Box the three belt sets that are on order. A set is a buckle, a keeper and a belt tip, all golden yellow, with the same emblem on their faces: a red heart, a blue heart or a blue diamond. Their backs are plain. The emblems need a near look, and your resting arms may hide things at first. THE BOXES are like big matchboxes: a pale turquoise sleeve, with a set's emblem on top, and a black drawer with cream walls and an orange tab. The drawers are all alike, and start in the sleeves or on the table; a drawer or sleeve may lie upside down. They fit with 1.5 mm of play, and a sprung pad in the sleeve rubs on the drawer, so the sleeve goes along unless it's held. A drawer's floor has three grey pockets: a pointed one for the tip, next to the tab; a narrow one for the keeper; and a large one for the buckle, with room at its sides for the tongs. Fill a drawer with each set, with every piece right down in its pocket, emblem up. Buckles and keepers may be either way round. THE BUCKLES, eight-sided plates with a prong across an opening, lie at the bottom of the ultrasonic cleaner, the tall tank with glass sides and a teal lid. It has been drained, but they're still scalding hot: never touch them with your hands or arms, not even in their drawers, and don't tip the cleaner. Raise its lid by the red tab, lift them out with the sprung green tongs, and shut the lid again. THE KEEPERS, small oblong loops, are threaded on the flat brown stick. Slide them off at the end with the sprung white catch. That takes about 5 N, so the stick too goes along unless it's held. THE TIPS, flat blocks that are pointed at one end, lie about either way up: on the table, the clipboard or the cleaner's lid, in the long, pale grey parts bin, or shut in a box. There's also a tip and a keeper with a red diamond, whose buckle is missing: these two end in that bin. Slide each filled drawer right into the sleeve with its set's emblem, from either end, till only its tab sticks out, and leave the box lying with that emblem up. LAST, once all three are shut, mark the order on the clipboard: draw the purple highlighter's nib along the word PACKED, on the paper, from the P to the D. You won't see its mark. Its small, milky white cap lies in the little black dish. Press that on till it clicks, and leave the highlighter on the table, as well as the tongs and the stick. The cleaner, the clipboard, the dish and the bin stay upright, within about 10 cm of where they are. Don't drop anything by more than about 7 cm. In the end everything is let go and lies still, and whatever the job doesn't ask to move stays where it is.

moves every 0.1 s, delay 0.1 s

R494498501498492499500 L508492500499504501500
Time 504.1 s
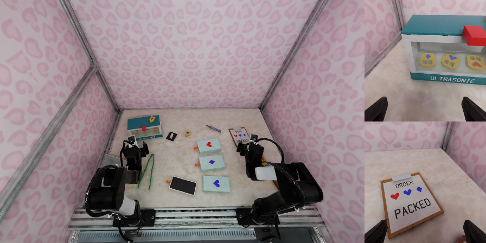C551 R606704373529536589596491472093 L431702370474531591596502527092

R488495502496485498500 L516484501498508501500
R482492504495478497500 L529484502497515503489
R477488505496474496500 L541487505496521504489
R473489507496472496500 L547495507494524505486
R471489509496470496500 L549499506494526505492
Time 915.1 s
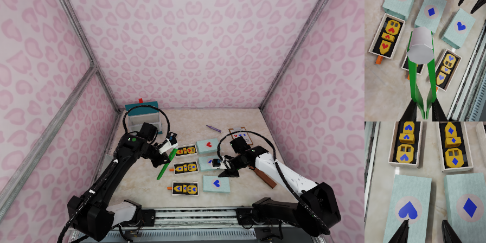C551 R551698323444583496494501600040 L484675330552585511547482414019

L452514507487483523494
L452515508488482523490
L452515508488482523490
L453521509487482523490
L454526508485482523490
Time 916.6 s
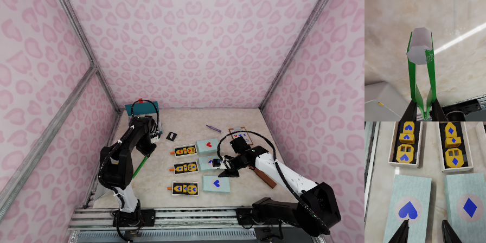C551 R551698323444583496494501600040 L451700347493598483586497449018

L484534490486495509490
L486532490487496508490
L488531487488497506490
L490527485490498505490
L491524483491498504490
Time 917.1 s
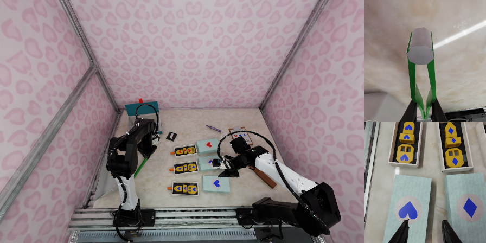C551 R551698323444583496494501600040 L449711350488596476588499453018

L492522480490498504490
L492521478490498504490
L492518477489499503490
L492517477489499503490
L492517478489499503490
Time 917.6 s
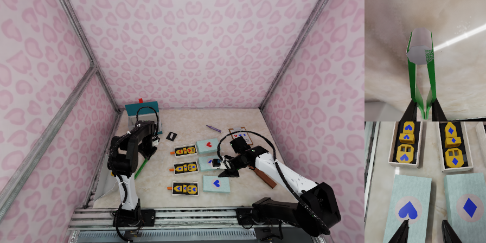C551 R551698323444583496494501600040 L448716351487597477589500454018

L492519476489499503490
L492517476488499503490
L492515476489499503490
L493514478489499503490
L493513478489499503490
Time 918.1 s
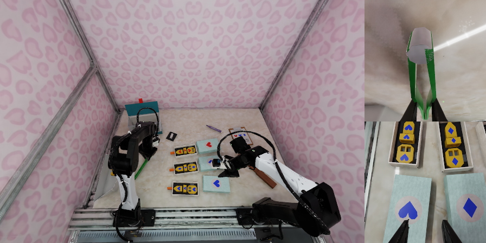C551 R551698323444583496494501600040 L448718351487596476589501454018

L493513478490499503490
L493512478490499502490
L493512478490499502490
L494510481491499502490
L497505487494500501490
L499501492496500501490
L499501492496500501490
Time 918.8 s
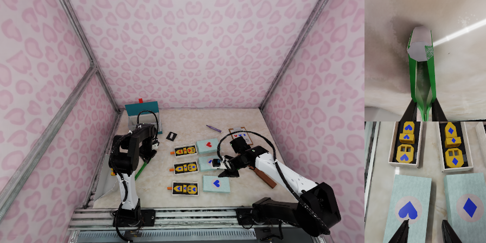C551 R551698323444583496494501600040 L447721347486595471589499454018

L499501492496500501490
L499501492496500501490
L499501493496500501490
L499501493497500501490
L499501493497500501490
L499501493497500501490
L499500494497500501490
L499501494497500500490
L499501494497501500490
L499501494
L499501495
L499501495
L499501495
L499501495
L499501495
L499501495
L499501496
L499501496
L499501496
L499501496
L499501496
L499501496
L499501497
L499501497
L499501497
L499501497
L499501497
L499501498
L499501498
L499501498
L499501498499500500540
L499501498499500500540
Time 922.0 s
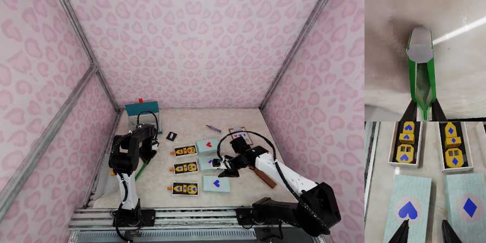C551 R551698323444583496494501600040 L447721345485594468589499455025

L502484503501501500528
L505463514506501499500
L505446520510500498500
L504435522515499498500
L503429522522498497500
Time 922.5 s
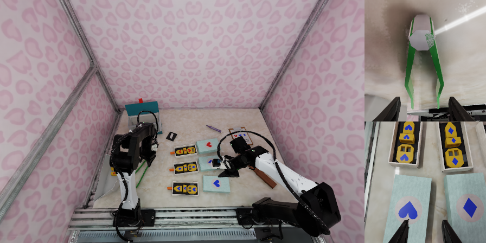C551 R551698323444583496494501600040 L446716343484591462589497455060

L502426523527498496500
L501426525531497496500
L501427528533496496500
L501428529534496496500
L501427530535496496500
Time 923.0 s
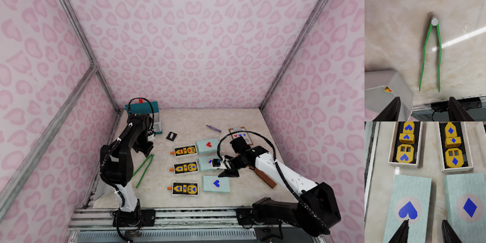C551 R551698323444583496494501600040 L446694348486598484590506456060

L500426531537495496500
L500424532538495495500
L498426542537493494494
L497427553537491493494
L499443546530493494493
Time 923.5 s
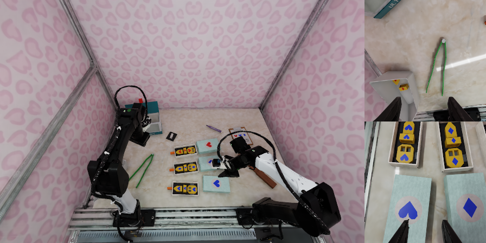C551 R551698323444583496494501600040 L444674355489598513592515465057

L501459548524493494500
L501472553520493493500
L500472561520492492500
L498471564523491491500
L499468565527490491500
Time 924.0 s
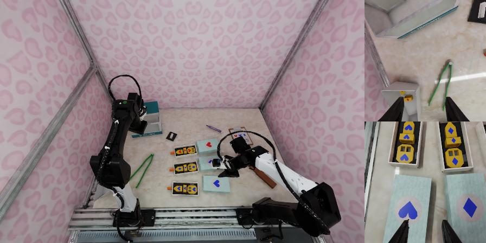C551 R551698323444583496494501600040 L442669369490597523596516476052

L500467565528490491500
L500465567531490492495
L499464571534490492495
L500463563533492493500
L499461565535491493500
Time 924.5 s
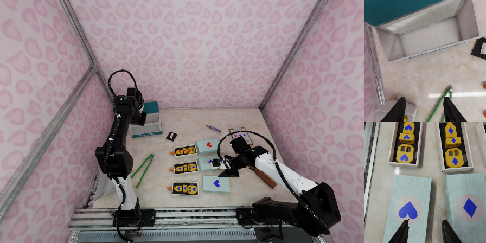C551 R551698323444583496494501600040 L440671386491593535599513491047

L498460568537491494500
L499462559534493494500
L498461558534493495500
L498458556534493495500
L498454555534493496500
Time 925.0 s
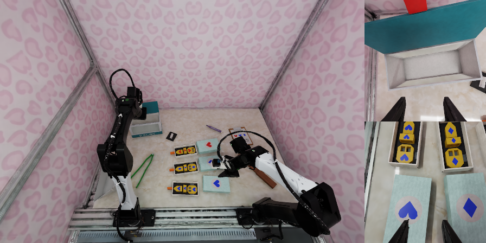C551 R551698323444583496494501600040 L439672400491585552600509503047

L498454546530495497500
L499453542529496497500
L500452538528496498500
L500453536527496498500
L500452535526497499500
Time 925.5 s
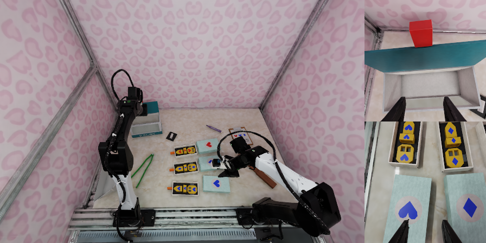C551 R551698323444583496494501600040 L438672409490577563599505510047

L501453533525498499500
L502453532525498499500
L503453530525498499500
L503452529524498499500
L503452526523499499500
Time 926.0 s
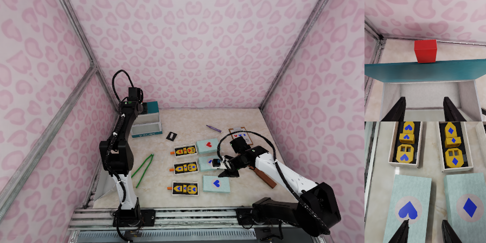C551 R551698323444583496494501600040 L437672414488572568599504514047

L503452524521499499500
L504452521520500499500
L504452520520500499500
L504451520520500499500
L504451519520501499500
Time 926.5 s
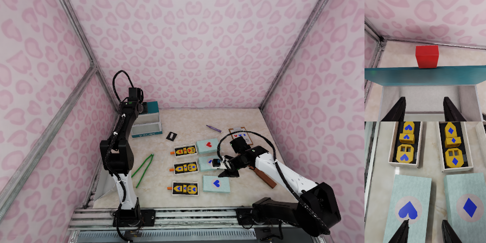C551 R551698323444583496494501600040 L437672415487571569599503515047

L503453518519501500500
L502456515517500500500
L502461512514500500500
L502465508512500500500
L501472505509500500500
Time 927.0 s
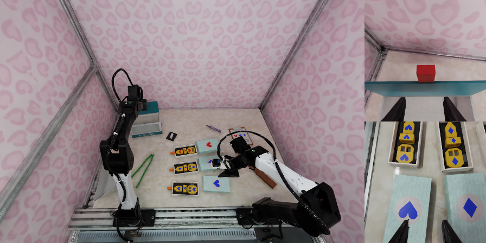C551 R551698323444583496494501600040 L437666419487564576599502516047

L502482502506501500500
L501492501
hold
L501505499
L501506499
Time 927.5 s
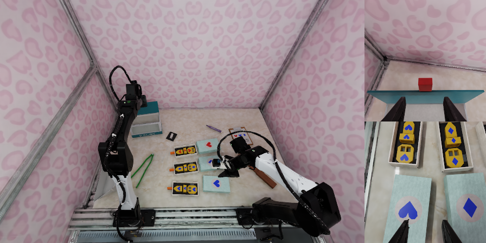C551 R551698323444583496494501600040 L437659421487557581599500516047

L501506499
L501506499
L501506499
L501506499
L501506499
L501505499
L501505499
L501505499
L500505499
L500503499
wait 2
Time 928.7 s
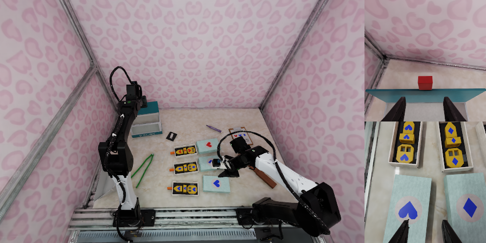C551 R551698323444583496494501600040 L437660420487558580599500516047

hold
L497505507499499500488
L495508512499499500488
L495508513500499500494
L494513516
L495516517
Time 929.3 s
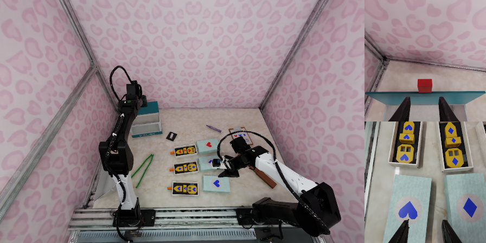C551 R551698323444583496494501600040 L437660421487558581599500516036

L495515518
L496509516
L496506515
L496504516
L495505518
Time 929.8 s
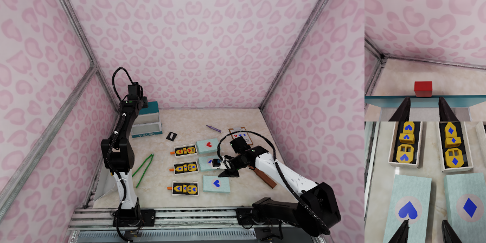C551 R551698323444583496494501600040 L437664424487559579599501515036

L495508518
L495509516
L495507513
L495503511
L495502511
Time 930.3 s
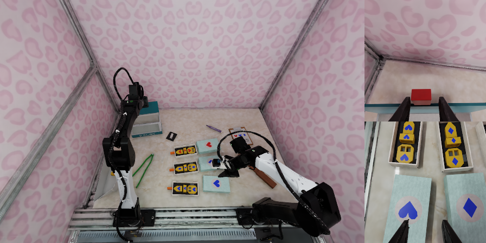C551 R551698323444583496494501600040 L437666426487559579599501515036

L495502511
L495503509
L495503505
L496501502
L498498500
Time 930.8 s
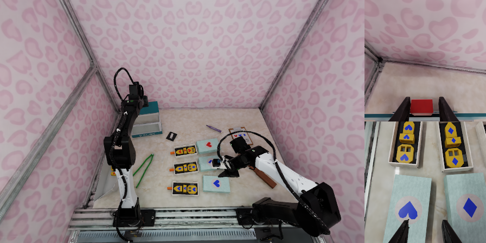C551 R551698323444583496494501600040 L436667429487558580599501516036

L499498500
hold
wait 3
L500499500500500500495
L500499500500500500495
L504497493501500500495
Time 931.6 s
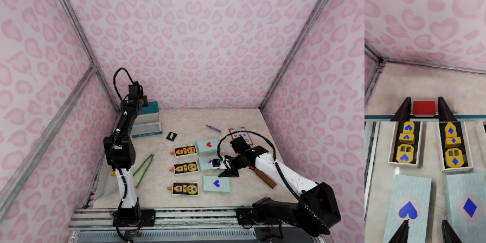C551 R551698323444583496494501600040 L436667429487558580599500516032

L508498486502500501495
L509499476504500501495
L510492467506501501495
L509494462506500501495
L509498463507500502495
